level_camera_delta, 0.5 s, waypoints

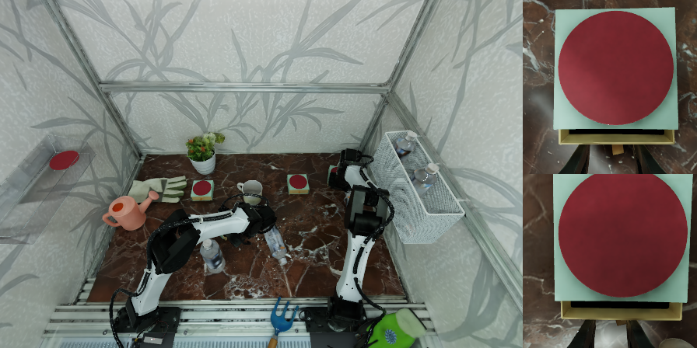R 354 866 637, 8 93 36, 97 0 -23, 29. L -100 869 404, -36 88 31, 68 2 73, 40. Camera 896, 1 77 63, 100 -1 0

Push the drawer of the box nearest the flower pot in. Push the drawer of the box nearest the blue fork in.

R506500524512500497499 L488500514501501498501
